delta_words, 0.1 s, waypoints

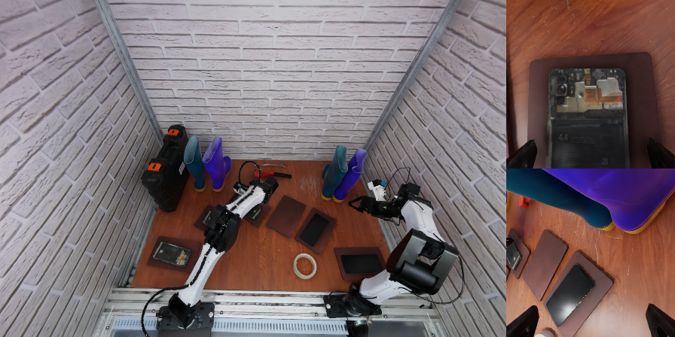R 458 774 441, -46 72 51, 86 51 5, 93. L -31 903 526, -43 84 33, 59 -1 80, 93. Camera 936, 1 77 64, 100 -1 0

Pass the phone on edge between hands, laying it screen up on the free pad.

R right 0 tipaway 0 open 1 L right 1 down 10 near 1 tipnear 1 open 1
